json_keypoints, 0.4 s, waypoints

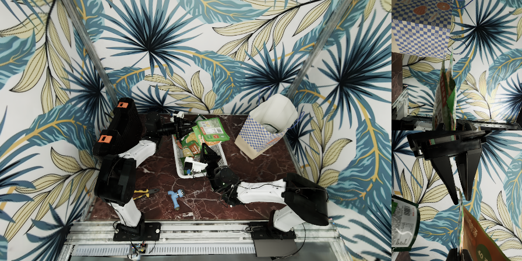R 290 10 279, 95 29 14, -8 -20 98, 3. L 385 53 301, 14 -99 2, 13 4 99, 15. Camera -103 64 880, 62 -2 -78, -1 -100 2
{"right": {"points": [175.9, -24.9, 262.7, 290.5, 12.3, 268.4, 288.6, 7.8, 290.5]}, "left": {"points": [368.7, 172.3, 298.2, 387.7, 54.1, 317.9, 383.2, 52.8, 283.6]}}

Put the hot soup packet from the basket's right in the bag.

{"right": {"points": [173.0, -21.7, 264.0, 284.8, 22.2, 271.8, 283.1, 18.6, 291.4]}, "left": {"points": [369.9, 173.0, 295.7, 393.8, 55.8, 317.9, 387.7, 54.0, 277.8]}}
